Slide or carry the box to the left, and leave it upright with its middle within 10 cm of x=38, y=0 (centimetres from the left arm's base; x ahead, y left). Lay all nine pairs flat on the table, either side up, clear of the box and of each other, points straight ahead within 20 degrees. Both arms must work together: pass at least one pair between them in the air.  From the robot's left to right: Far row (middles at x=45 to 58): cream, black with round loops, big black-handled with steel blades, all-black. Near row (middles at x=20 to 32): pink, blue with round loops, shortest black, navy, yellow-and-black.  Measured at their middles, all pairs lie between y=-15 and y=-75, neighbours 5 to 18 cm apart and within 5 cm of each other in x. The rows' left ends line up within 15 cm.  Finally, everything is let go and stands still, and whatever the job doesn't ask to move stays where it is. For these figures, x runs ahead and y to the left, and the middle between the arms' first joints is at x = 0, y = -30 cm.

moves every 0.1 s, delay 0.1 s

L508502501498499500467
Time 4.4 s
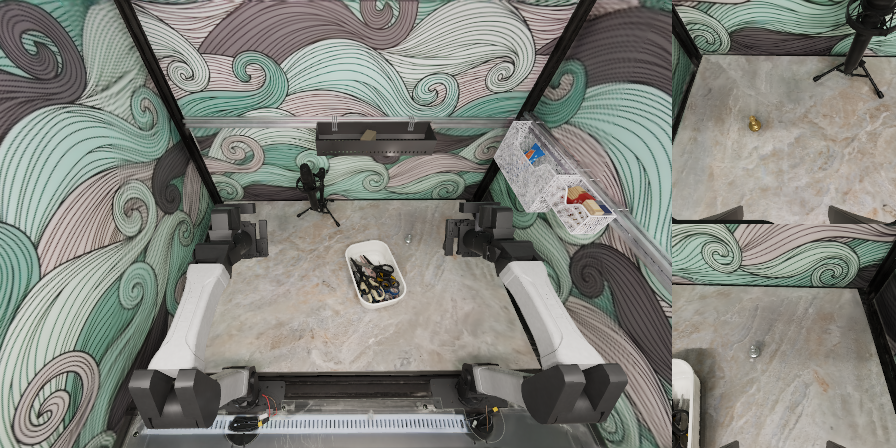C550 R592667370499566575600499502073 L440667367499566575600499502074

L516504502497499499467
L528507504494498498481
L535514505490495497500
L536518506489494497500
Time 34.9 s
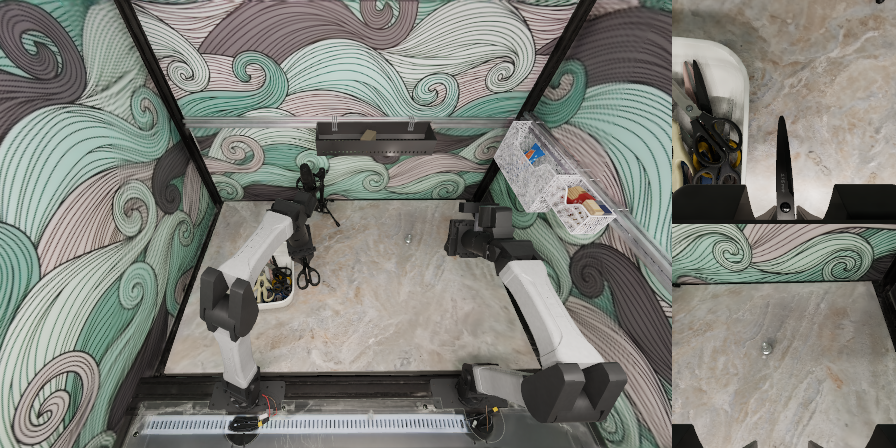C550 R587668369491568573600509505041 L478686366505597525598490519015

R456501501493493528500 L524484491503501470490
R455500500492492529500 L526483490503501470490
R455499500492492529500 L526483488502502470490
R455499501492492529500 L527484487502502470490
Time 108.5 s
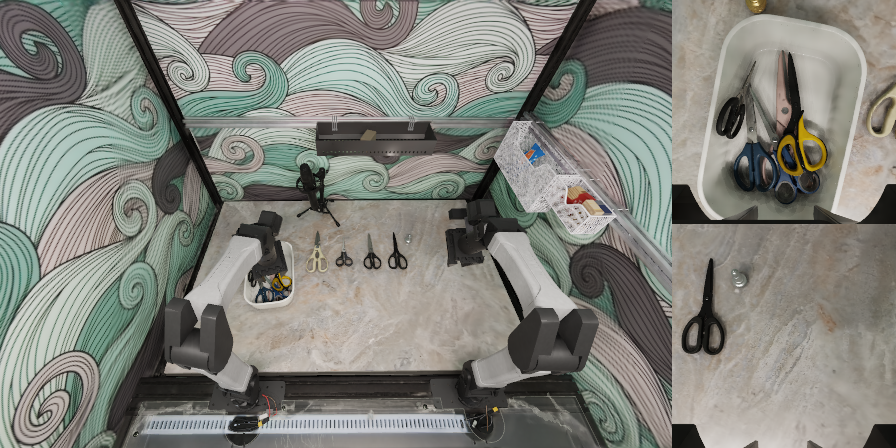C550 R594684363499592540600500502041 L451692355487595529594503533048

L494489495503495499500
L495489497504496499500
L496489497503496499500
L496489497503496499500
L496489497504496498500
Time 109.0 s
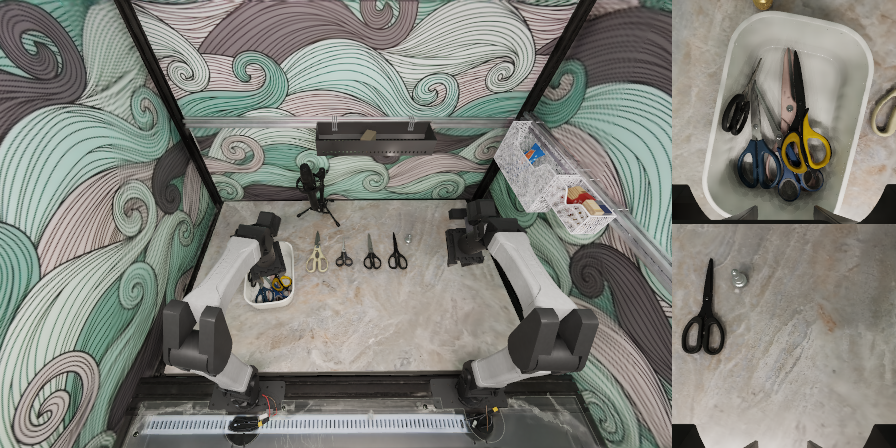C550 R594684363499592540600500502041 L450692354486595528594503535048

L497490499504497499500
L498494499502498499500
hold
hold
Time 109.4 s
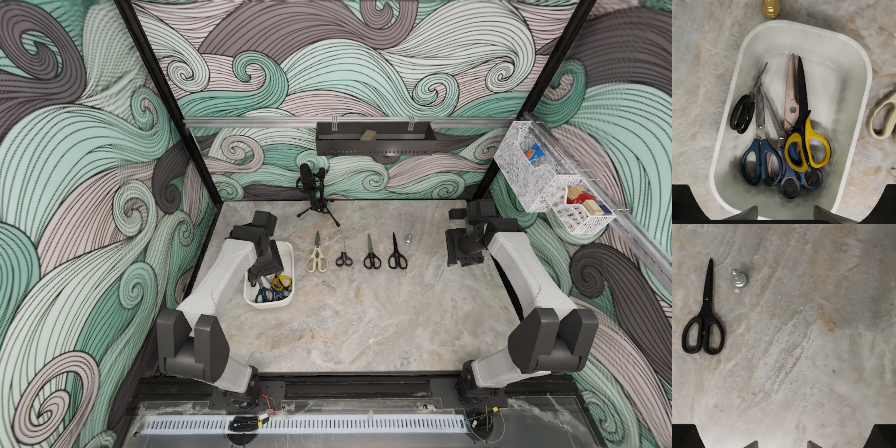C550 R594684363499592540600500502041 L449689354486594531593501538048

hold
hold
L502505512500501499486
L504508524500501498486
L505518534498502498500
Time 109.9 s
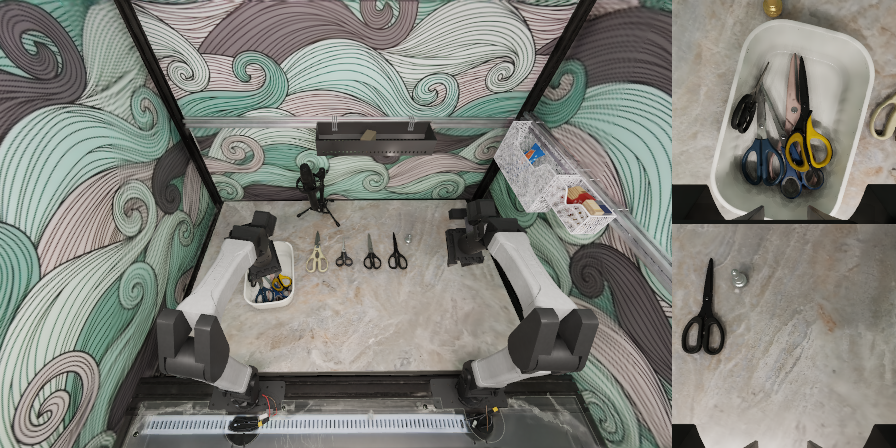C550 R594684363499592540600500502041 L449690354486594531592501538034

L505523540497503498500
L505525539496504498500
L504526539496504498500
L504527539497505498500
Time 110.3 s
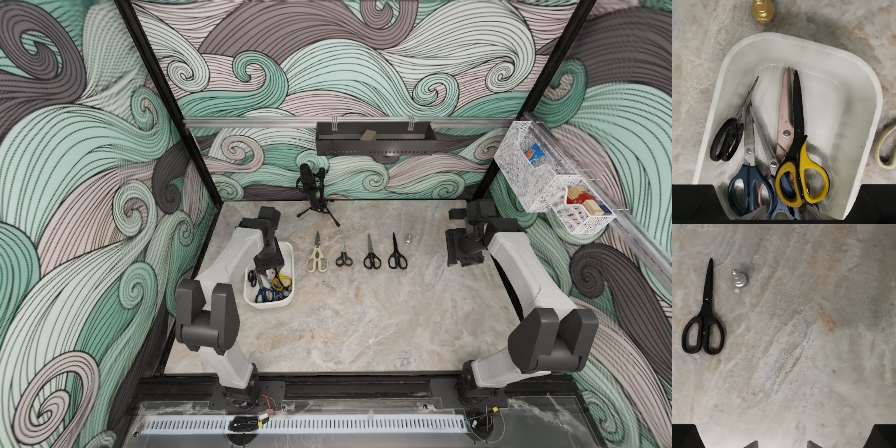C550 R594684363499592540600500502041 L449698364486596525592504539034

L504524536498505498500
L504524527497504498500
L504523521497504498500
L504517516498503498500
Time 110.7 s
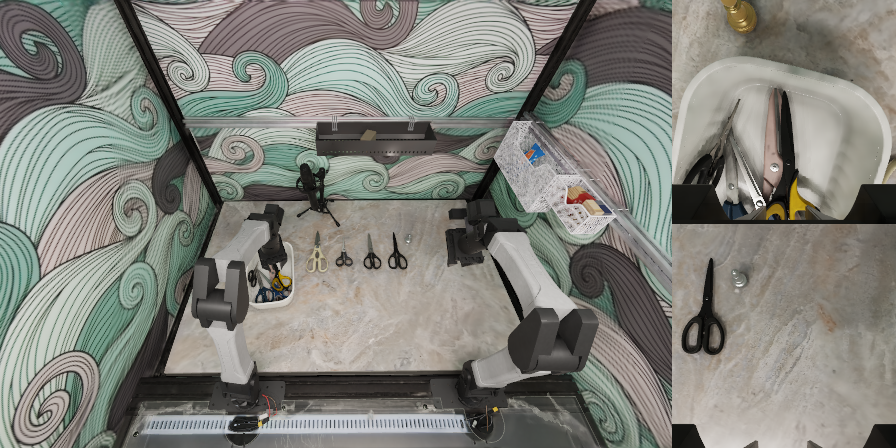C550 R594684363499592540600500502041 L449707372486597520593505537034

L504516511498503498500
L504514509499503498500
L504514508499503498500
L503512506499503498500
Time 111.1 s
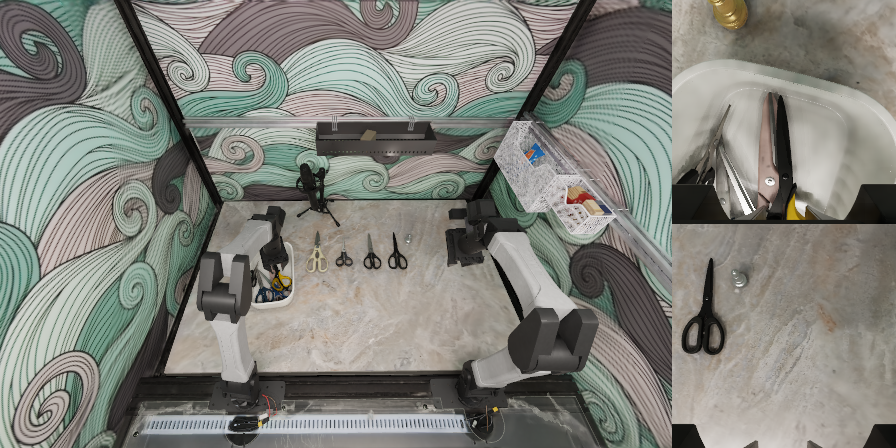C550 R594684363499592540600500502041 L449712374486598517593506537034

L503513504498502498500
L503514503498502498500
L503516503497502499500
L503514502497502499500
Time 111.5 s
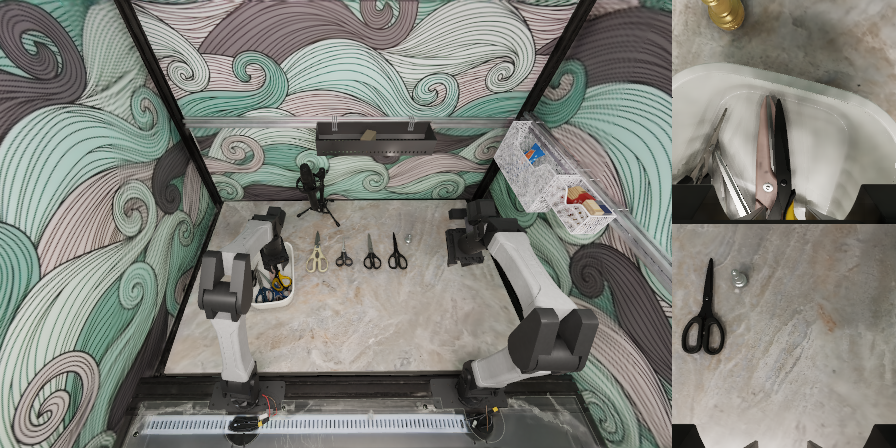C550 R594684363499592540600500502041 L449713374487598517593506537034

L503512501497502499500
L503509502498502499500
L503508502498503499500
L501508500498502500500
L499508497497502501500
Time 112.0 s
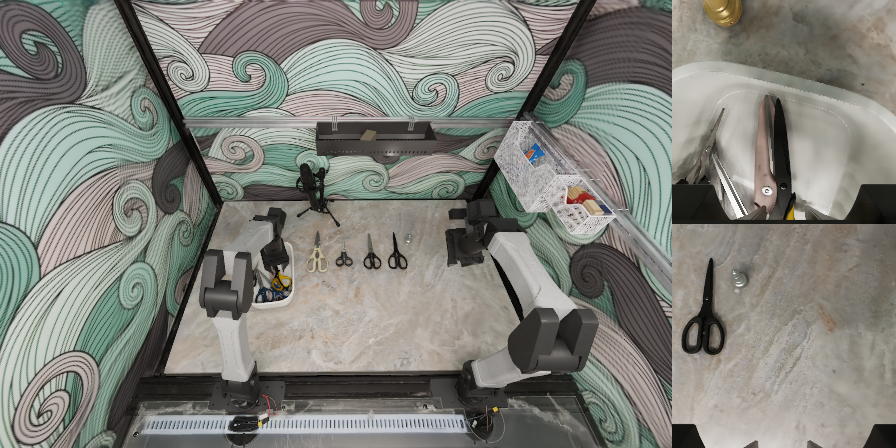C550 R594684363499592540600500502041 L449715374486598516593507536034

L499506497
L499505498
L500505498
L500505498
L500505498
L500505498
L500505498
L500504498
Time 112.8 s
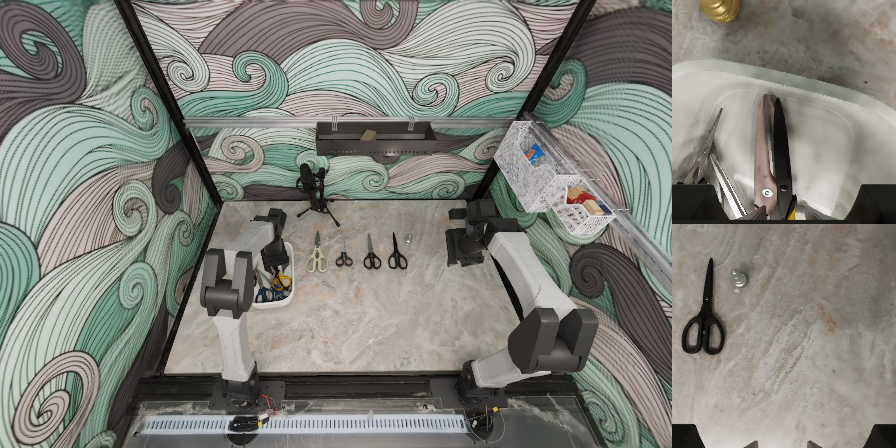C550 R594684363499592540600500502041 L449716374486598515593508536034

L500502499
hold
hold
L501501499500500500467
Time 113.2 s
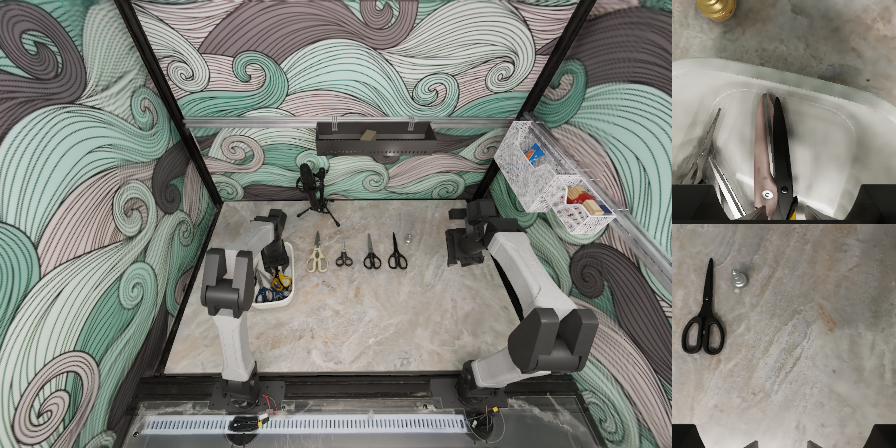C550 R594684363499592540600500502041 L449716373486598514593508535034

L501500499500500500467
L501501499500500499481
L501500500500500499483
L501500500500500499483
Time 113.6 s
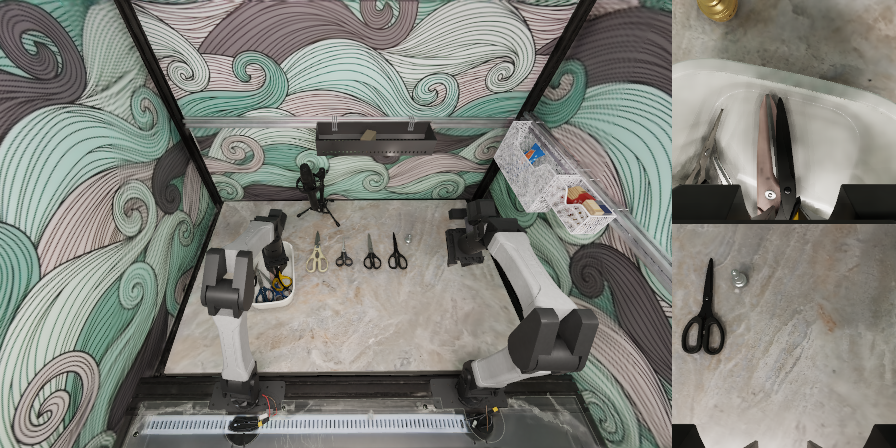C550 R594684363499592540600500502041 L448716373486598514594509534018

L501500500500500499483
L501494501502500499490
L501487502504500499490
L501473504507500499490
L501458507511500498490
L502440512515500498490
L501427519519500498490
L511424519518502498490
L522426515516504497490
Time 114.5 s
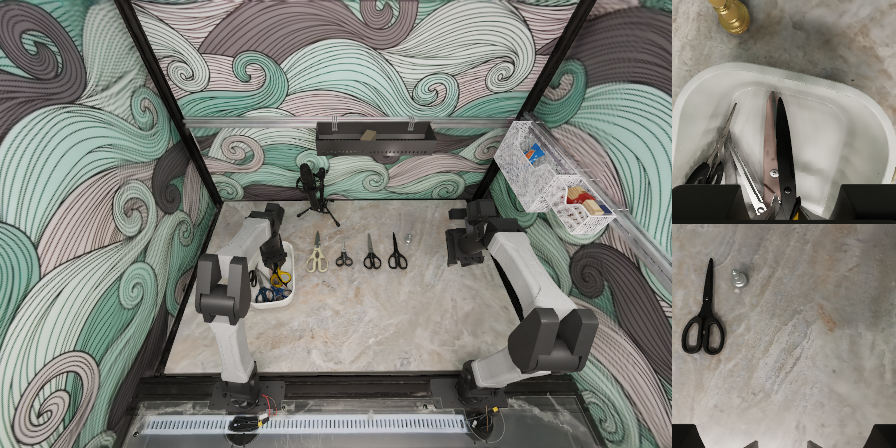C550 R594684363499592540600500502041 L448705374487597519594506535018

L530441501511505497490
L539455492507506497490
L540463486504506497490
L527469494506503497490
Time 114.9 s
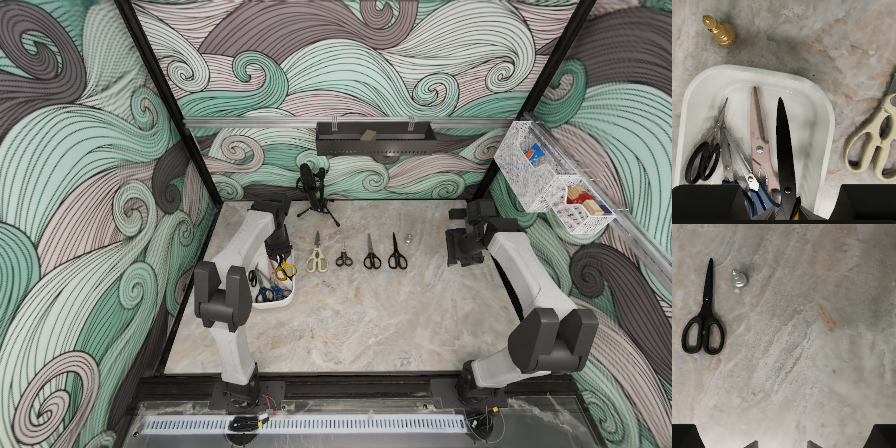C550 R594684363499592540600500502041 L457694371489597522596505528018

L524469497508502496490
L522469496507501496490
L523468494507502497490
L524468496508502496490
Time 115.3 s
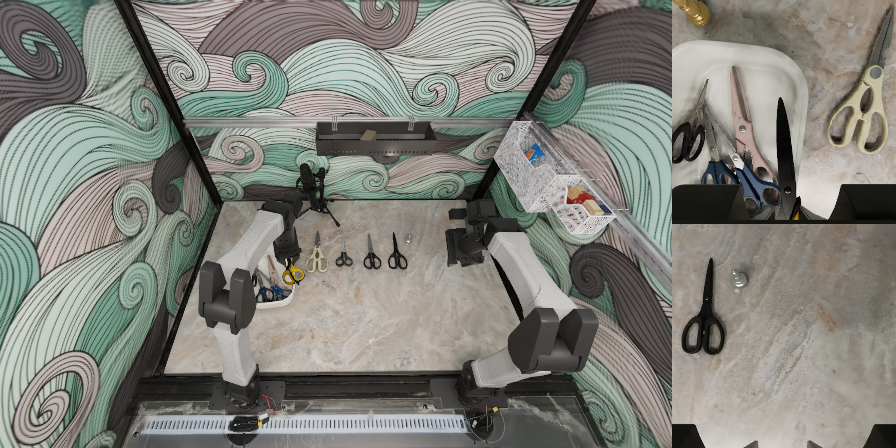C550 R594684363499592540600500502041 L464692367491598518597505524018

L520470498508501496490
L516471499508500496490
L513471501508500497490
L512474501507500497490
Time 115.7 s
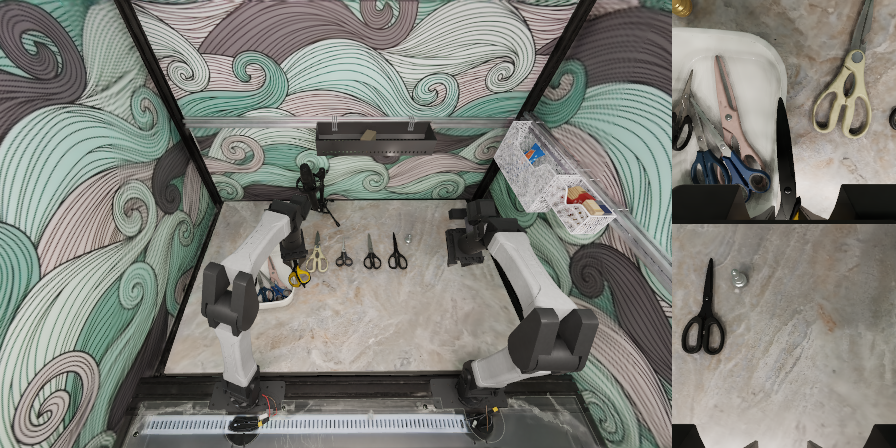C550 R594684363499592540600500502041 L469691365492598517598504522018

L512477501507500497490
L511481500506500497490
L510483500505499498490
L508483500505499498490
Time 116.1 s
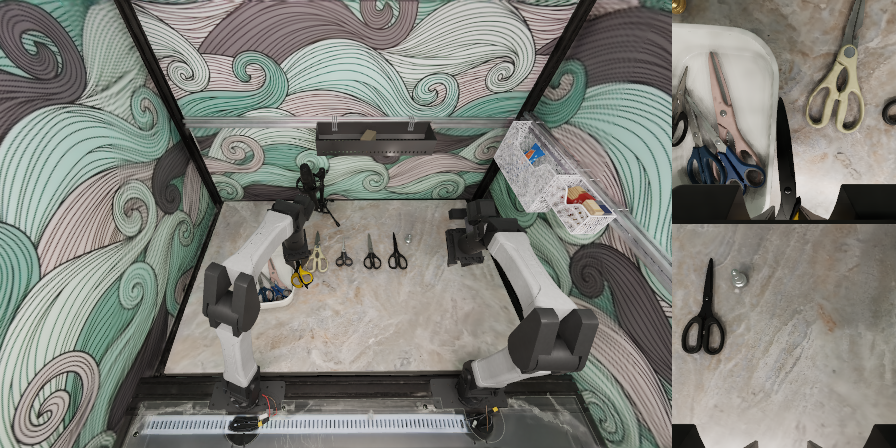C550 R594684363499592540600500502041 L471690364492598517598504521018

L507483502505499498490
L506483503505499498490
L505483504505500498490
L506483505506500498490
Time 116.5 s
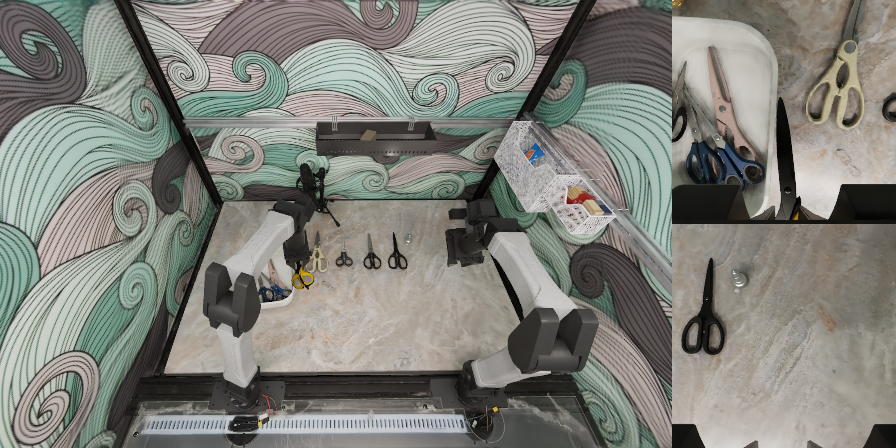C550 R594684363499592540600500502041 L471690363492598516598504521018

L506483505506500498490
L505486504505500498490
L502489502504500498490
L500491500503499499490
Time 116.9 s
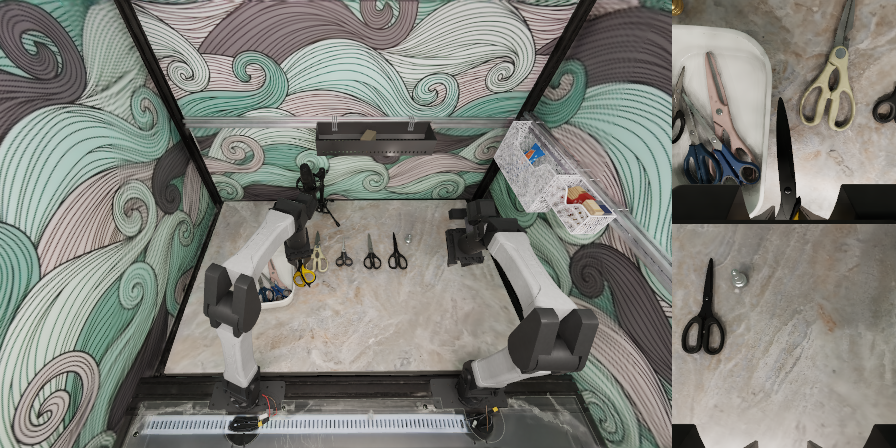C550 R594684363499592540600500502041 L473688364493598519598503521018

L500493500
L500496500
hold
hold
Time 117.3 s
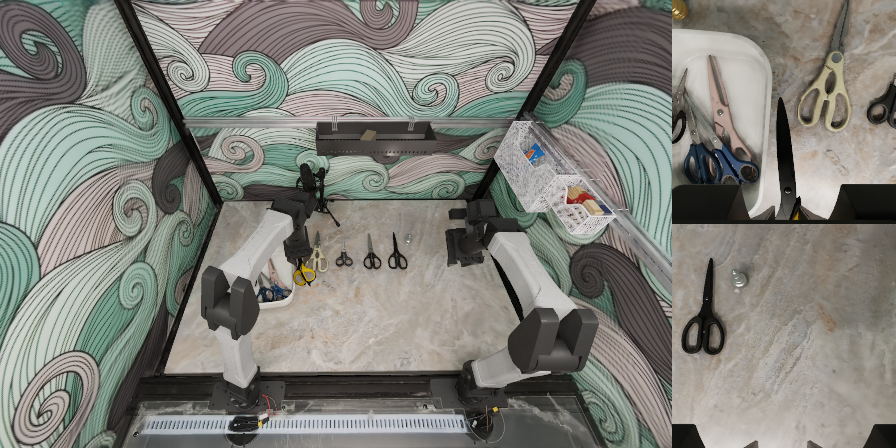C550 R594684363499592540600500502041 L473686364494598521598501522018

hold
R496499500499500502511 L502500500500501498490
R492499500499500505511 L505499500501501495490
R481497502499499512506 L512497500502501488490
R471494504500499519500 L517496500503501482490
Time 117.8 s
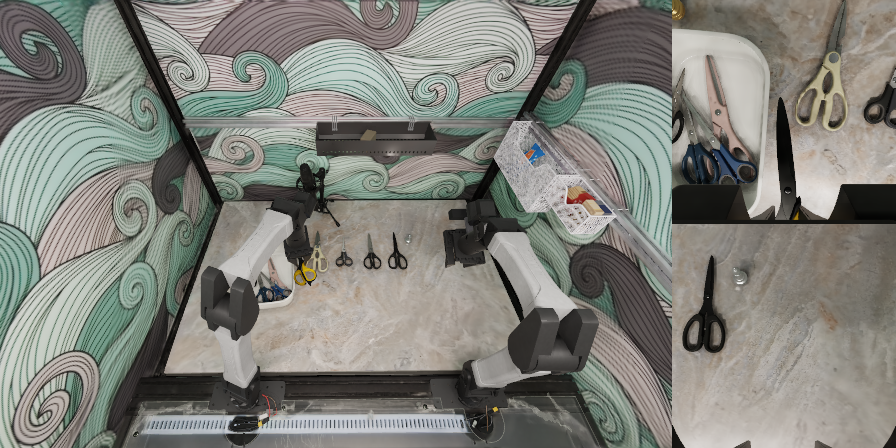C550 R594684363497592539600502503053 L474685365497597523598498522018

R462492506500499524500 L520498495501502479490
R458489507500500527500 L520501493499502477490
R456488507500500528500 L521503493498502476490
R455487507499500529500 L522503493498501475490
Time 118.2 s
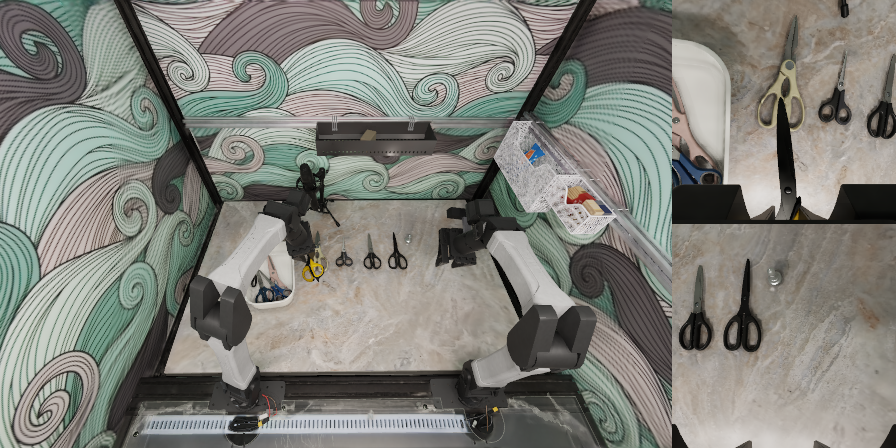C550 R584683363479590537598522503052 L481681366518593531595476518018

R454486508500499529500 L523502492497502474490
R454486507499499530500 L523500491497502474490
R454487505498499530500 L523500491497502474490
R453490501496499530500 L523499491497502473490
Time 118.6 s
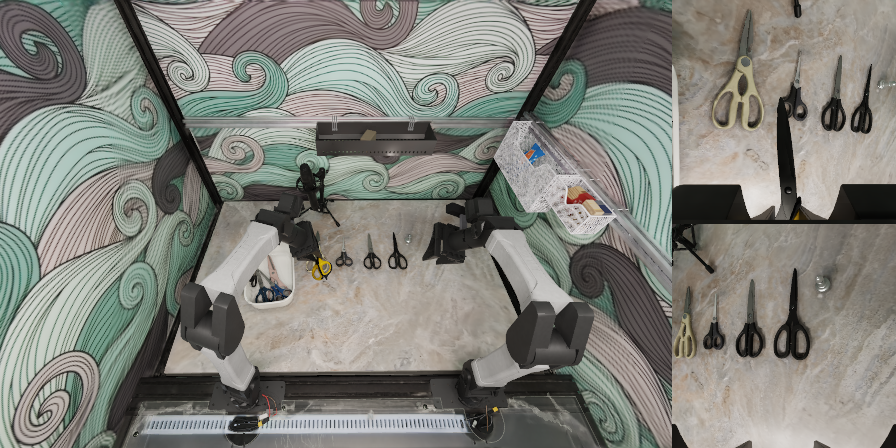C550 R573680366456581539588547503052 L488680367542584534586451514018

R453494497494498530500 L523499491497502473490
R452496495493498530500 L522499490497502474490
R453494494493498530500 L522499489496502474490
R454493493491497530500 L521499489495502474490
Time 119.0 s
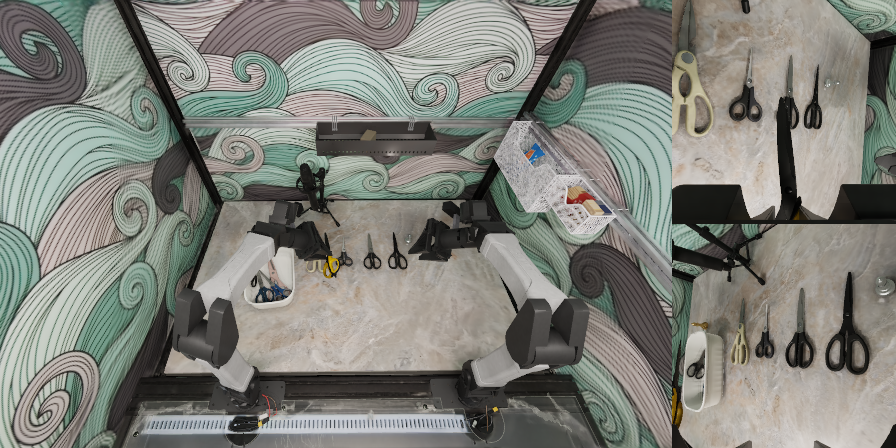C550 R560678369435565540572569505052 L497677367564567538570429508018

R455492491490497530500 L520500489494502474490
R456491491490497529500 L519501488493502474490
R457493488488497529500 L518501488493502475490
R458493488487497529500 L518502487492502475490
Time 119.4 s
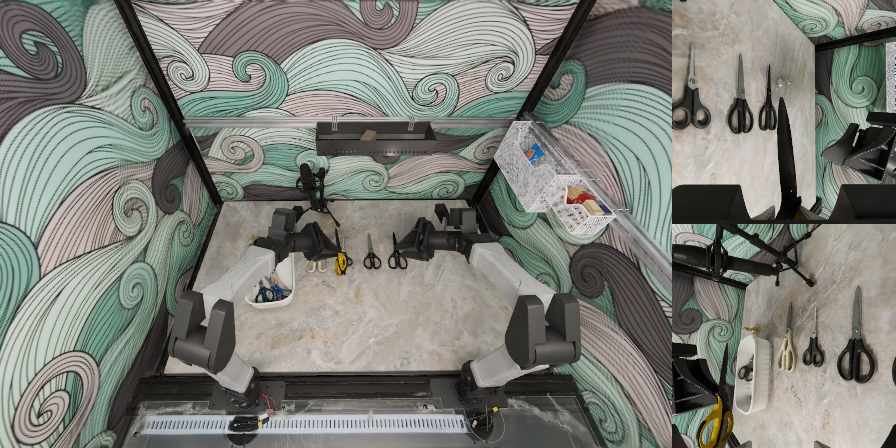C550 R547675371419543540550586510052 L504673368580543541547412500018

R460493487485496528500 L519502487491503476490
R461496488482496528500 L519505486489504476490
R463500489480496526500 L520510487488505478490
R465504490477496524500 L519520489484505480490
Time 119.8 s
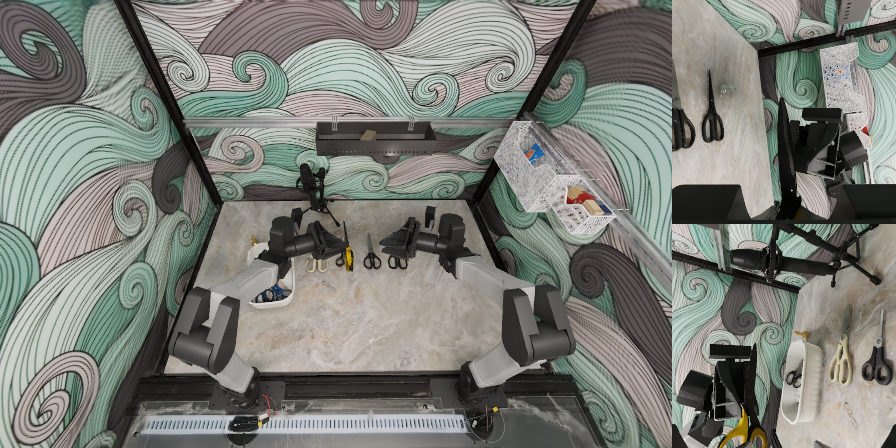C550 R534670371409515538523596517052 L511665368590513541520403487018

R474505491478496519500 L514528493481503486490
R481506494480497514500 L510529495481502491490
R487506498484499508500 L504526497484501496490
R488506501488500504500 L501524499487500499490
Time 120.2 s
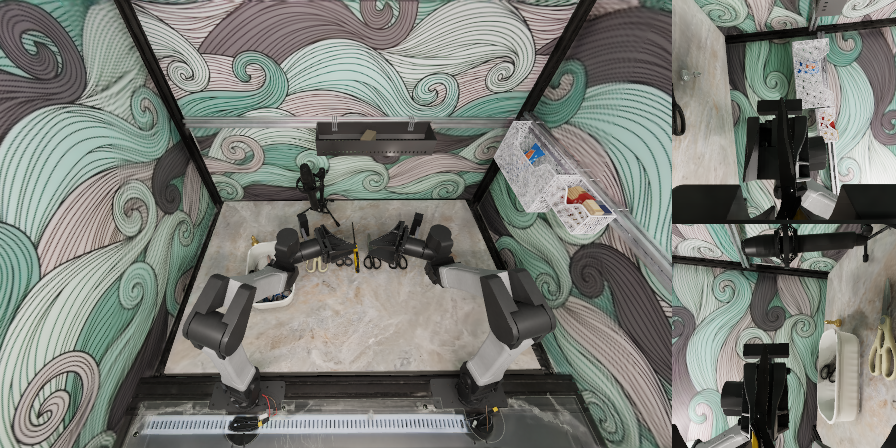C550 R525670369405501532503600506052 L516665366593498537502400491018

R482505504492500502500 L500525500490500500490
R478504507495501501500 L500525500492500501490
R480501508 L500527500492500502490
R483496510 L500527500492500502490
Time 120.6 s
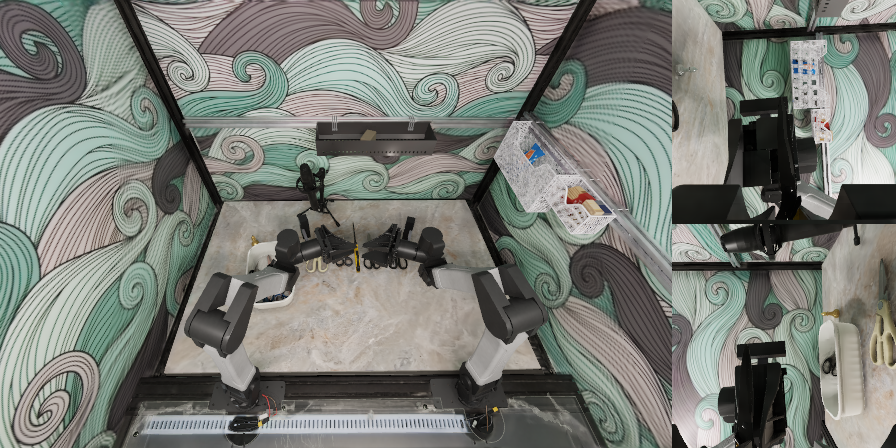C550 R520672369405503531502600498052 L516665366593497536499400494018

R485495511 L500522500493500502490
R485496511 L499511500497500501490
R486498509 L499502500
R487498508
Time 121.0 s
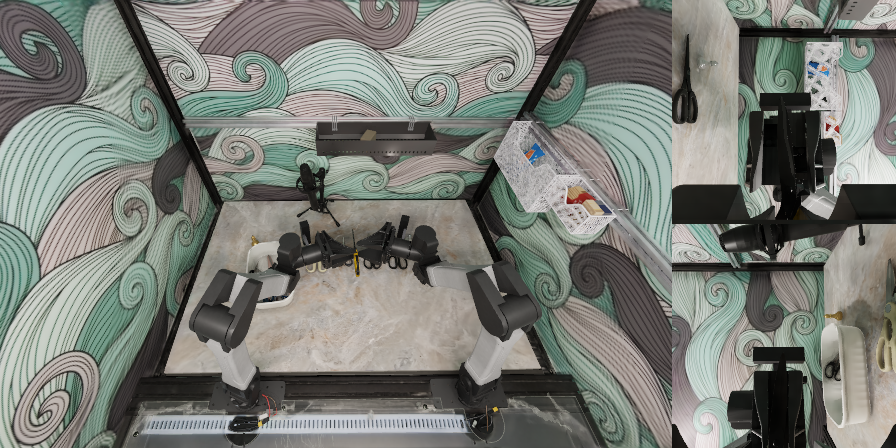C550 R516672370405502532502600498052 L516671365593501536501400501018

R490498507
R490497507
R489497507
R489497507
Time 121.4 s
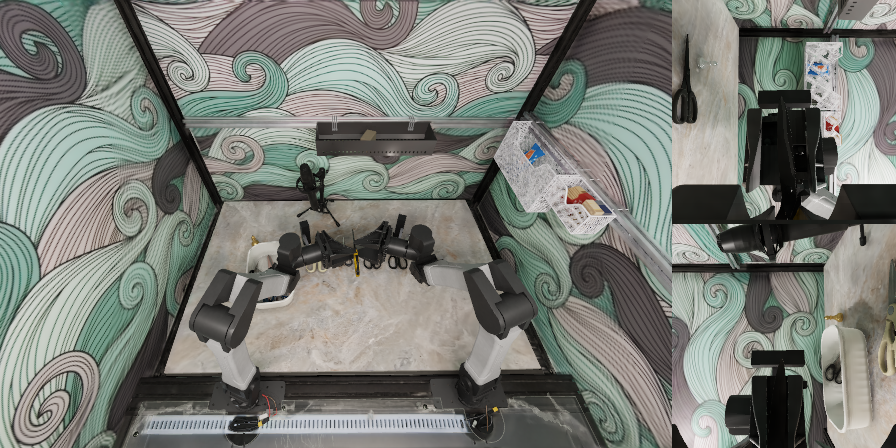C550 R514672371405502532502600498052 L516671365593501536501400501018

R491498506
R494498505
R495498504
R496498504
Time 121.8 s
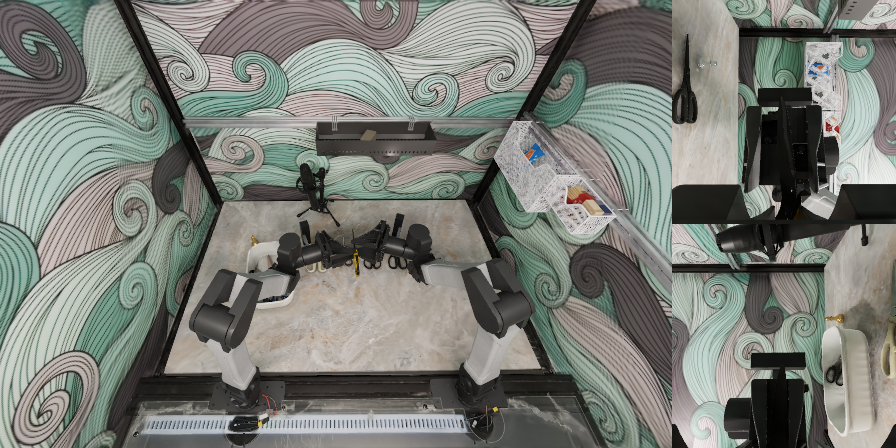C550 R513672372405502533502600498052 L516671365593501536501400501018

R496498504
R496498503
R496498502499500501460
R497499501500500501460
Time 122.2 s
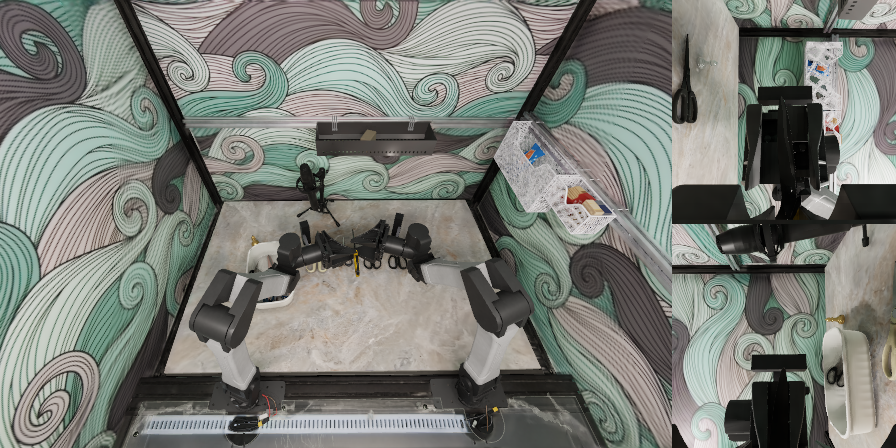C550 R512672373406502533501600498044 L516671365593501536501400501018

R499499501500500500463
R500500501500500500485
R500501501500500500488
R500501501500500500489
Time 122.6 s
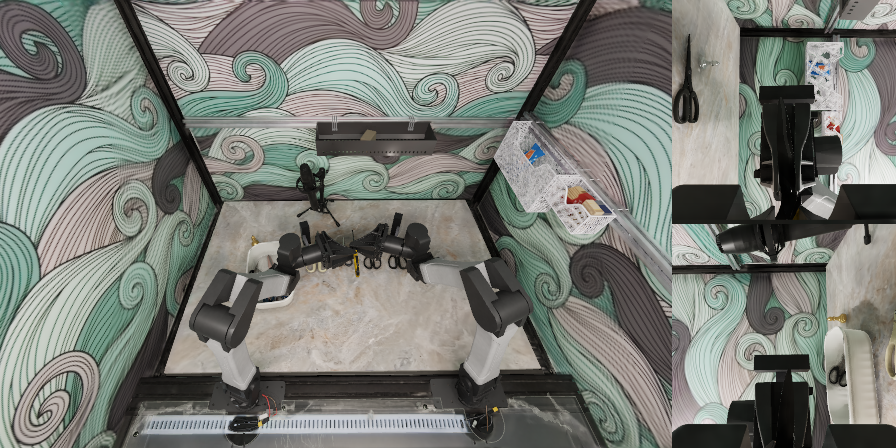C550 R511671373405502532501600497012 L516671365593501537501400501018

R500501501500500500489
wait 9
L501499500500500500520
L501499500500500500520
L500499500500500500518
R501498499
R501495498
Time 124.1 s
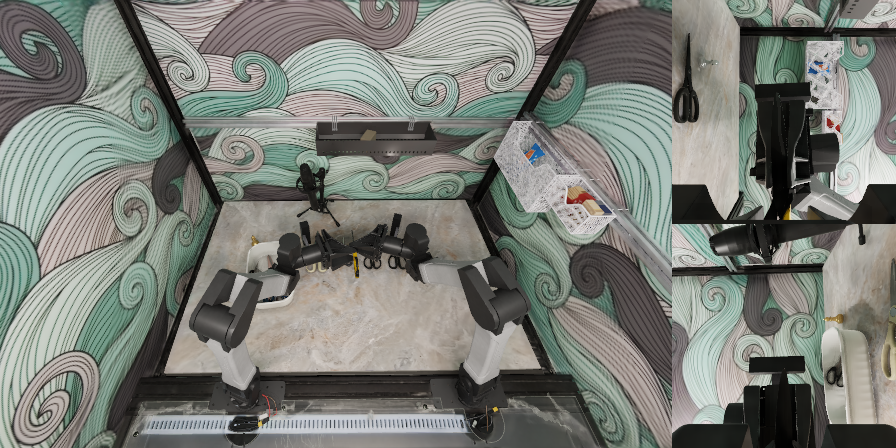C550 R511673373406503533501600496011 L516671365593501536501400501038

R501495498
R502495497 L493499498
R504496496 L485498496
R508496495 L473500490500499502500
R512496492 L461501486499499505500
R512497492 L467501487500499505500
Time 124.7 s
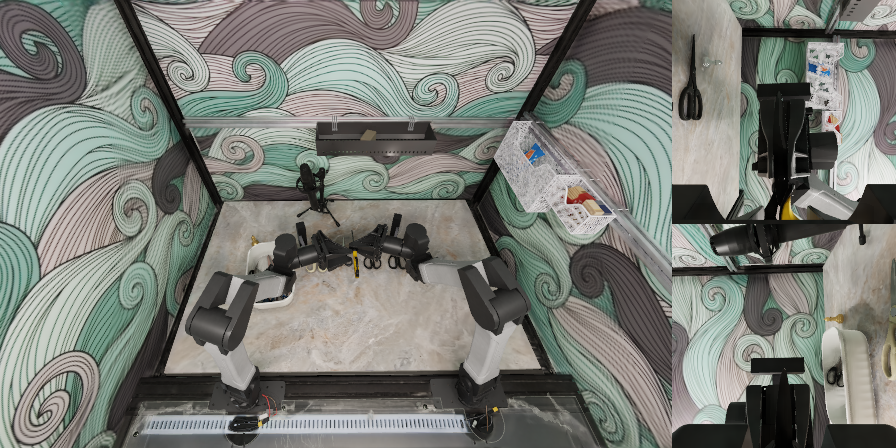C550 R511673373406502533501600496011 L511671364593503537502400503037

R518500489501499495490 L470504488502500510511
R522501485502498491490 L470510488500500516511
R528504481504498485490 L466510491503499521506
R531507480507497481490 L466501496511499522500
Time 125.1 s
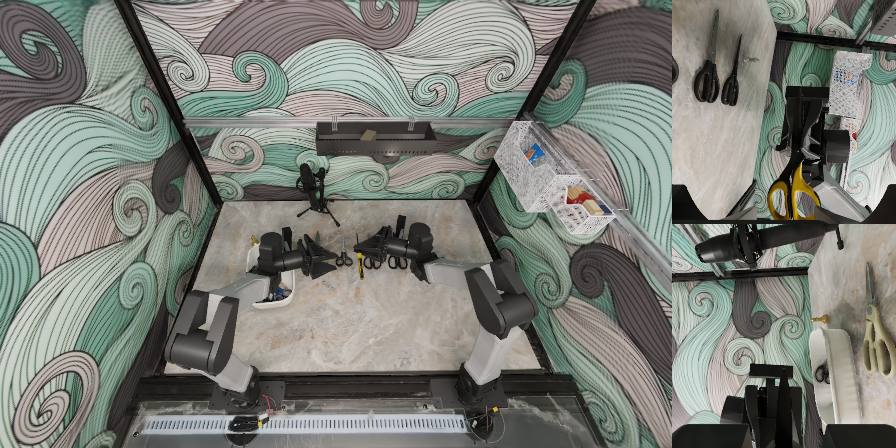C550 R516676372407512534509599490011 L500676360591521537515403519049

R532511479509496478490 L467495502516500523500
R532511482512495477490 L466498505516500525500
R531506486515494477490 L464504507514499527500
R531501493518495477490 L462507508513498528500
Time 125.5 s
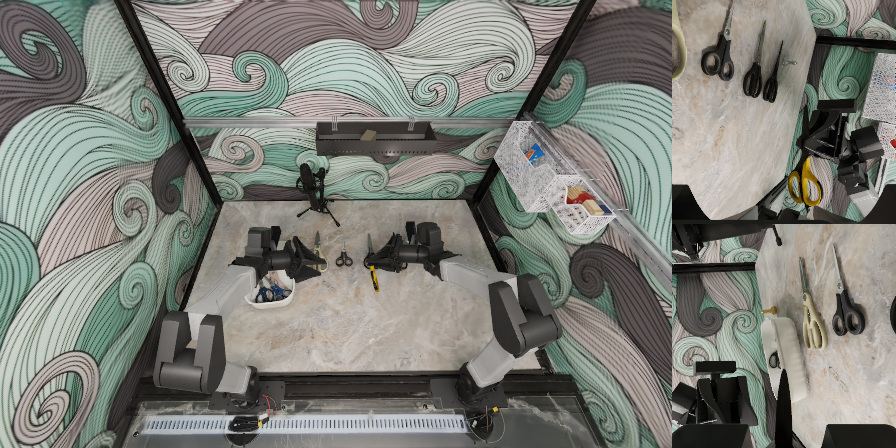C550 R527684364412538528535592482011 L490676356584542534535409523048

R531501496518496476490 L461508509512498529500
R532504497516496475490 L459509509511498530500
R533508497514497475490 L458510508509498531500
R535510498513497474490 L457511507507498531500
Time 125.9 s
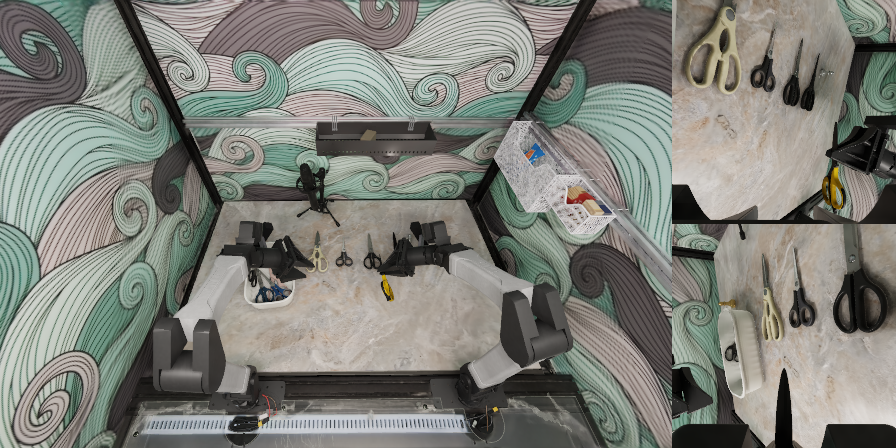C550 R536689359423559526558581489011 L480679355571561535557421523048

R536510497512498474490 L456511507506497531500
R536510498511498473490 L455511506504497531500
R536510498510498473490 L453512505502496531500
R536510497509498473490 L452512505501496532500
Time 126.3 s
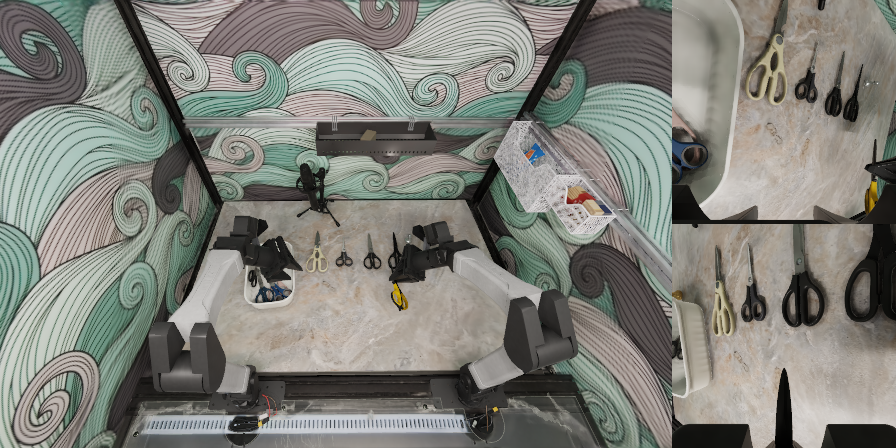C550 R546695356441577526578562495011 L470682354552578536575439524048

R536510496508498473490 L452513504500496532500
R536511495508499472490 L451513503499496532500
R535512493507498472490 L451514502498496531500
R535514489505498472490 L452514501497496531500
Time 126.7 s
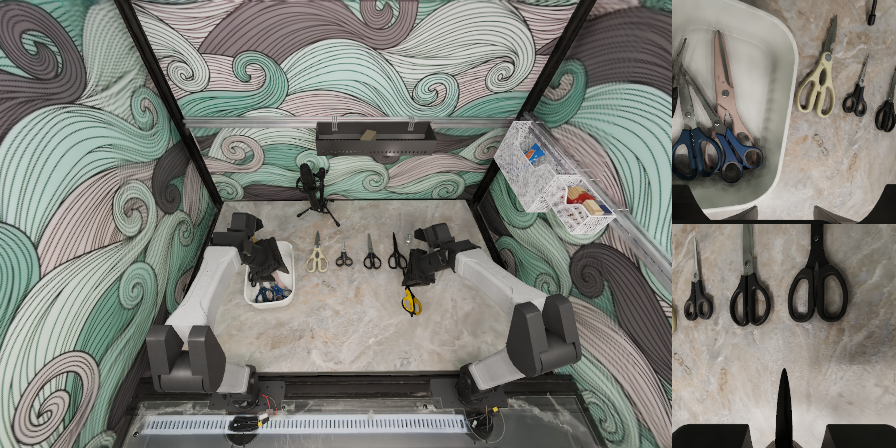C550 R557700354464589529592538498011 L458684353527589536588462528048

R537520485502499472490 L453513500496497530500
R537524483501500472490 L454512500496497530500
R529528487500500477490 L462509501497498525500
R521527491500500483490 L470506500497498519500
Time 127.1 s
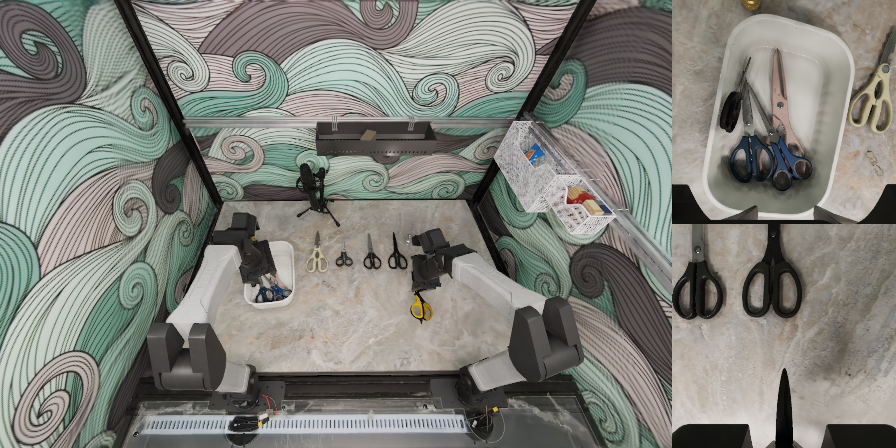C550 R566706352487594531599513501011 L447688353503594534593485533048

R514526496501500488490 L479505500497499514500
R510521494499499492490 L486504500497500510500
R507522492496499494490 L490503500497501507500
R504520493497499497490 L493503500498501506500
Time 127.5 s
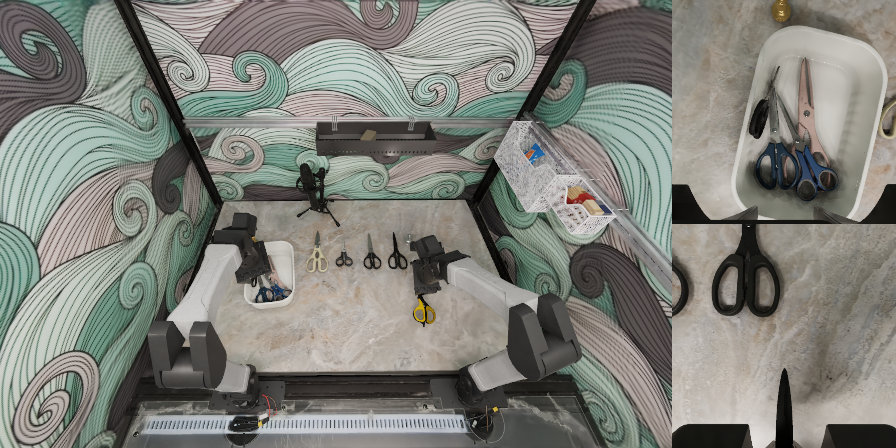C550 R570711352498594534600502501011 L442689353492594533594496535048

R502520493497499498490 L494502500498502505500
R502519490496499498490 L495502501498502504500
R501518491496499498490 L495502501498502504500
R501518492496499498490 L497501501498501503500
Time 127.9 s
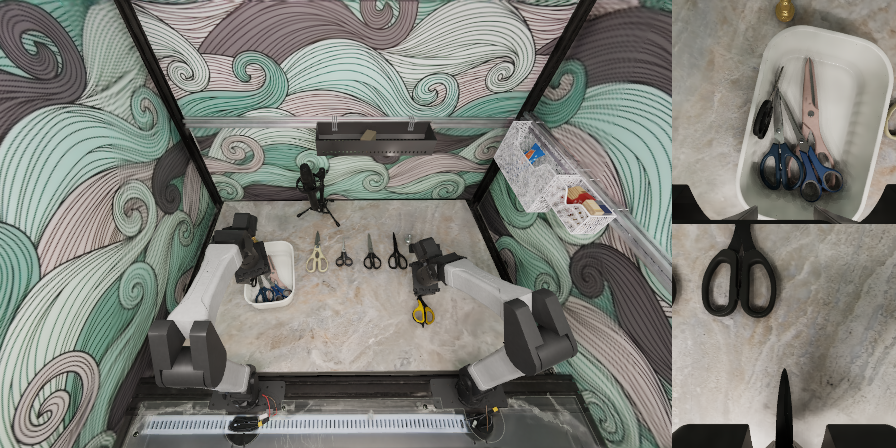C550 R570715353499594535600501500011 L441689352490594532594498535048

R501517491497499499490 L498500501
R501517490497499499490
R502514489496499499490
R501511489496499499490
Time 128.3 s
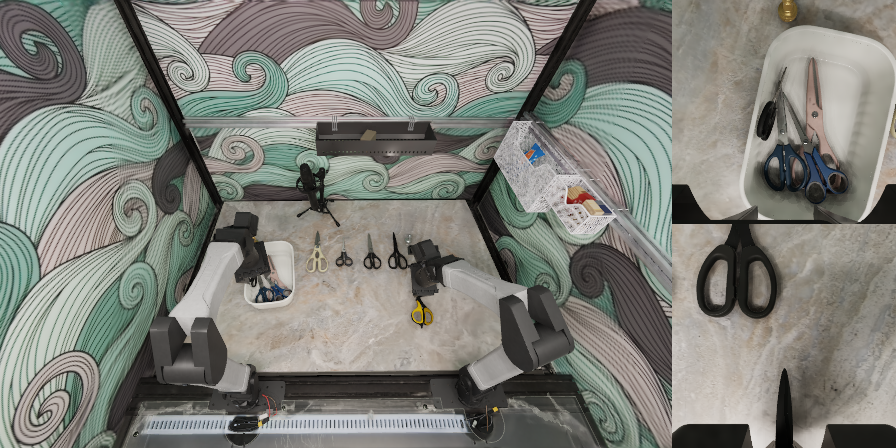C550 R570717354499594535600501501011 L440689353488594531594501534048

R501510490496499499490
R501509490497499499490
R501509490497499499490
R501509490497499499490
R501507492497499499490
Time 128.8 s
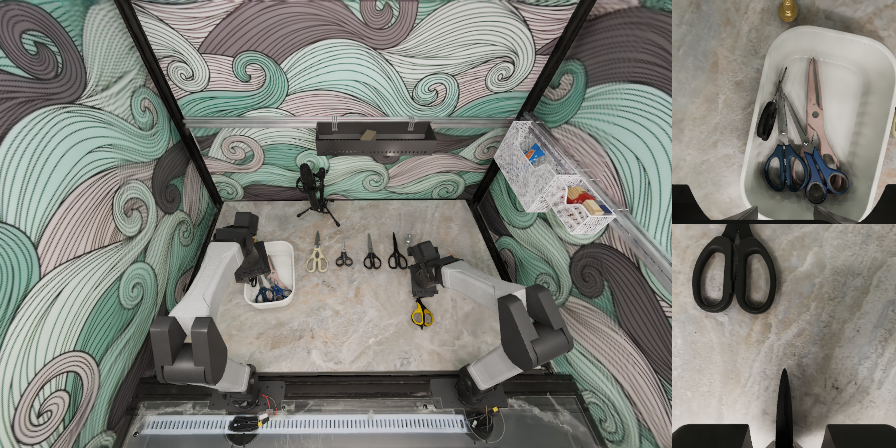C550 R570719352500594533600500501011 L440689353488594531594501534048

R500504496
R500502498
R500501498
R500501498
R500501498
hold
R500501498
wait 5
R500501499500500500521 L499508497502499498481
R500501499500500500521 L498515495503498496481
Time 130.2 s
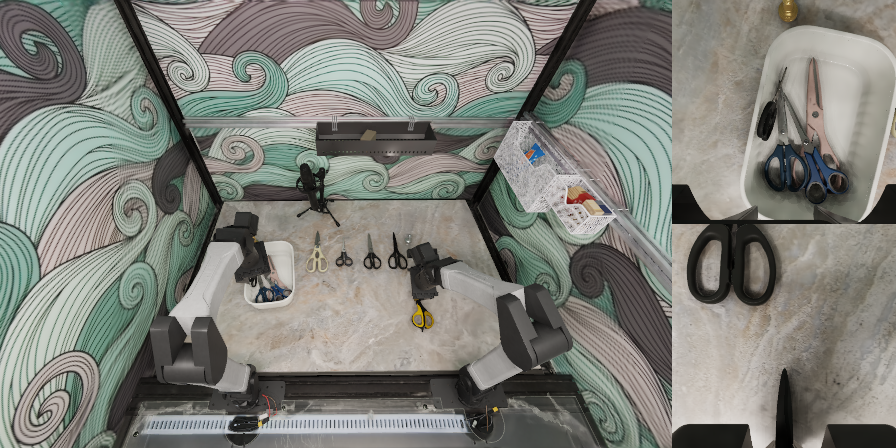C550 R570719351500595532600499501012 L440689353488594531594501534042

R500501499499500500519 L498530489502497494493
R493502499499500505500 L498539482500496492507
R492502499499500505500 L499536483500496493500
R491499500500500505500 L500537486499496493500
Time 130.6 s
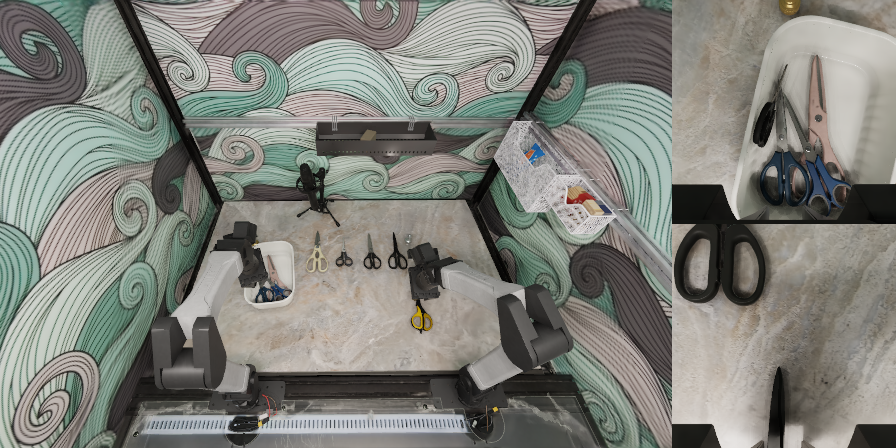C550 R573719351505594533600494502031 L440699352491594534593496536028

R490497502501500506500 L501538490499496493500
R491496503501500506500 L500529490498497494500
R489487507503500506500 L501526490495497496500
R487477512505500507500 L501525494495498497500
